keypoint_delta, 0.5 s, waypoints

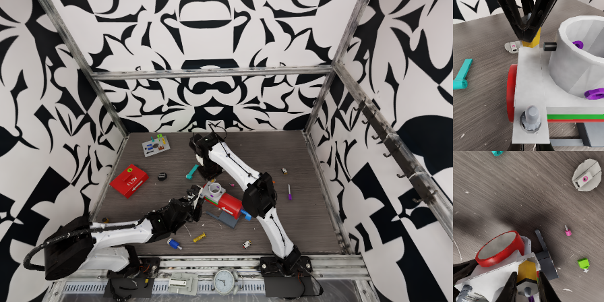R -80 763 458, -3 100 4, 81 0 59, 20. L -129 820 378, 45 51 74, 86 0 -52, 10. Camera 921, -2 78 62, 100 2 0

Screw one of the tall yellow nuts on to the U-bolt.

R500504502499500509501501488 L500500500492500505508500495
